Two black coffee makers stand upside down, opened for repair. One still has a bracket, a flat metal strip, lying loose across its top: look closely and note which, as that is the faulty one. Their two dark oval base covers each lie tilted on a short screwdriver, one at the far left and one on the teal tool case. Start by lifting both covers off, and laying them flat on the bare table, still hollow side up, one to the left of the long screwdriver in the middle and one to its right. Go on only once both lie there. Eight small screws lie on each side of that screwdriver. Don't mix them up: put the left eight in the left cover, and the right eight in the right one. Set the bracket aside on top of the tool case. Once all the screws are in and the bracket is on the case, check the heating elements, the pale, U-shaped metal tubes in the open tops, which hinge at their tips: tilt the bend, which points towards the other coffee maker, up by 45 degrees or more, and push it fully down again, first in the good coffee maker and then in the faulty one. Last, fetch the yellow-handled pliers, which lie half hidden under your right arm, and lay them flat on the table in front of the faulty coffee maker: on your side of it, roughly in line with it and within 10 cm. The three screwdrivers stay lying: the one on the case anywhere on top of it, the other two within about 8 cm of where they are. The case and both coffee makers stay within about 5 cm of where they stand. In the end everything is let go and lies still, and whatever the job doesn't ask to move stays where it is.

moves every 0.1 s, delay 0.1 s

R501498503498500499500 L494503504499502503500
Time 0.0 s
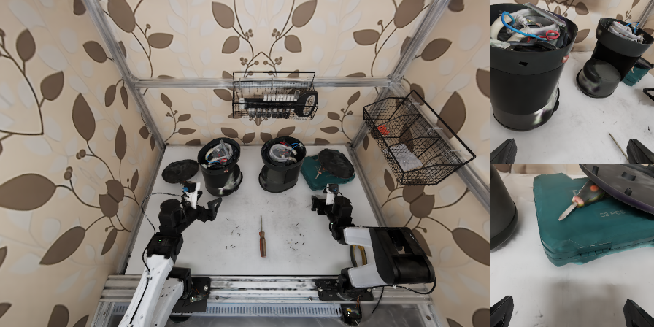C552 R587715364501549587600501498093 L464673342552530580585474454093

R501495507496499499500 L489506508498504507500
R502490514493498497491 L479512516496509513491
R503482521491498496491 L474511520497514518491
R504478525488497494486 L468513524497520523487
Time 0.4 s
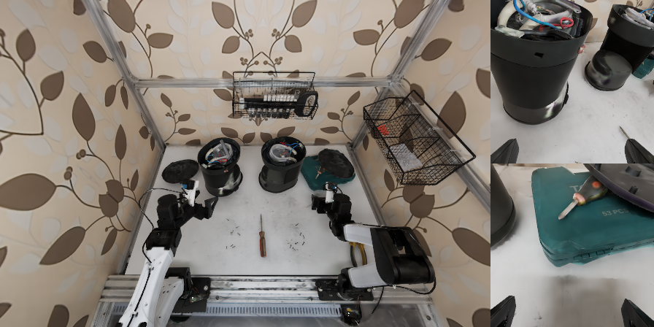C552 R588713368501554584600499499085 L456678348549541577587479455085

R505480524484496493491 L466517525496525527492
R506484522479496492486 L462520525495529530486
R507491520476496492491 L460523525495530532490
R507497518472496492486 L456529524493531534485
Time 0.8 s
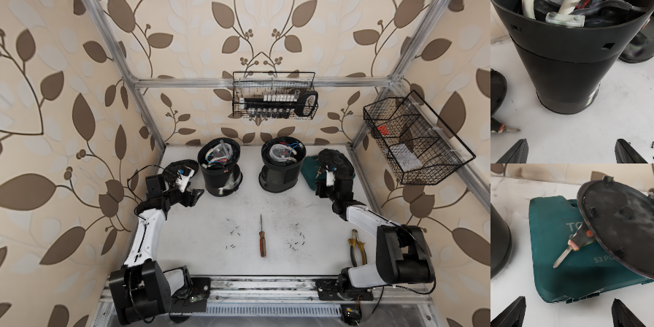C552 R589701380503561579600493502067 L441684361548561563580498440068

R508500516470495491490 L453533524491531535490
R508497515470495491486 L449534524489530536486
R508496513471496491491 L447535522488528536491
R509498510472496491487 L450534517487526534487
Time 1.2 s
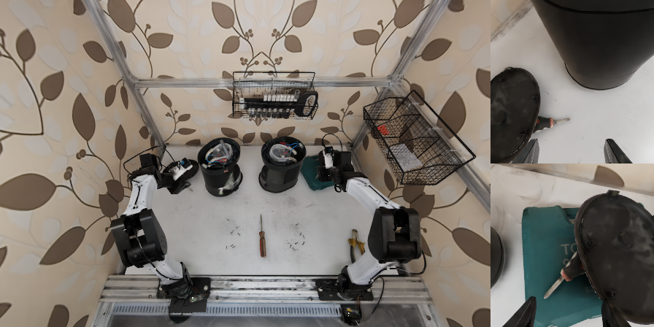C552 R590695392504576565599487509050 L426693375538580546558518420050

R509500507472497491491 L451533515487524533492
R509504506473497491489 L454532513486522530489
R509507505475497492493 L457531513487520528493
R508513502477497493492 L464529511487517525491
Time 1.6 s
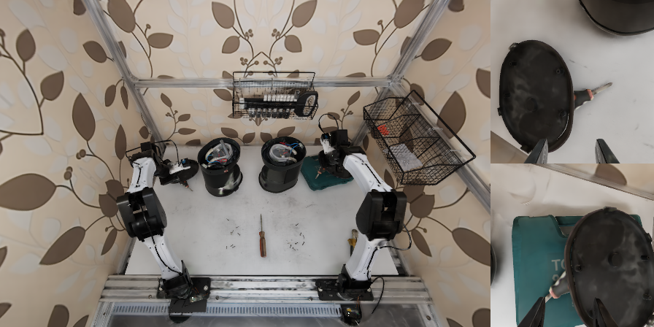C552 R592691402508586550597482515035 L411702385518592533532526409036

R507518499478498493495 L471528509488515522494
R505520495481498494495 L480524506489512517494
R505519493484499495500 L488522504490510514500
R504515488487499496500 L495516499492507508500
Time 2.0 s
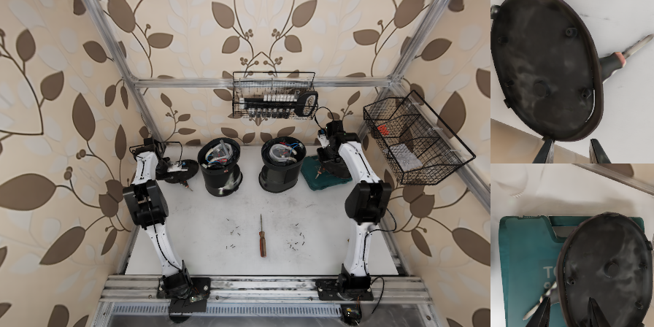C552 R593695405512592538596480519028 L403708391502596527516526405029

R504509490491499497500 L498511495493504504500
R503506491494500498500 L499507493494502502500
R503505494496500498500 L500505493495501500500
R503505495496500498500 L501506493495501499500
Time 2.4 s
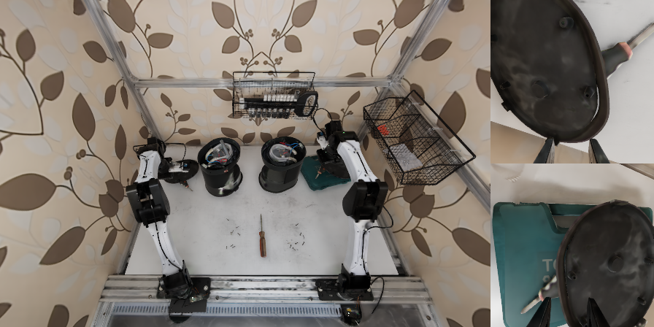C552 R594696404513593534596480521028 L402709392498597525511525404029

R503505496496500499500 L501507493495501499500
R502504497497500499500 L502506494496501499500
R501503498 L501505495497500499500
R500502498 L501502497
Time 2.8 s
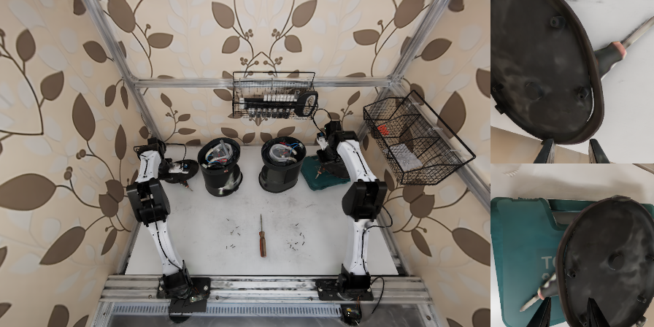C552 R594697403514594531595479521028 L403711390499598522511522403029

hold
hold
hold
hold
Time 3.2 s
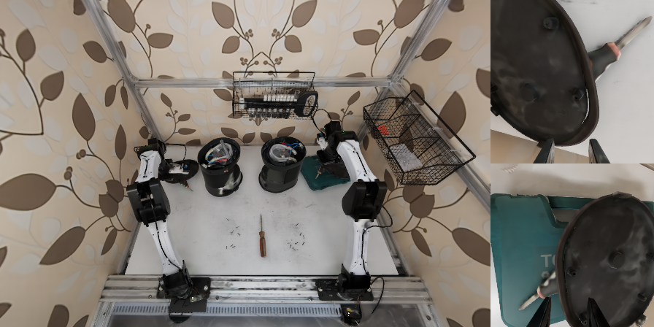C552 R594697402514594531595479521028 L403711390500598521511521403029

R500506495498497500500 L506499493501499499500
R501510490496494499500 L512498486501498498500
R501510491496495499500 L511497486501498498500
R500506494498494500500 L508493494504497499500
R500501498500495500500 L505491503507497500500
